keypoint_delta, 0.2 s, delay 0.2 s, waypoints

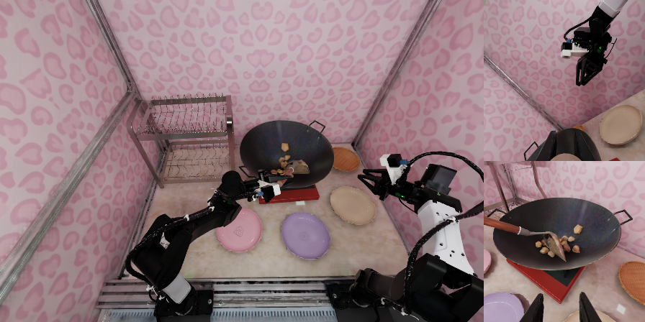R 413 580 430, -62 28 73, 77 2 64, 30. L 134 541 386, 98 -18 12, 21 68 -70, 18. Camera 871, -2 75 66, 100 3 0

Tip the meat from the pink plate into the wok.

R499498500497501496504503502 L504489539497504516506532494
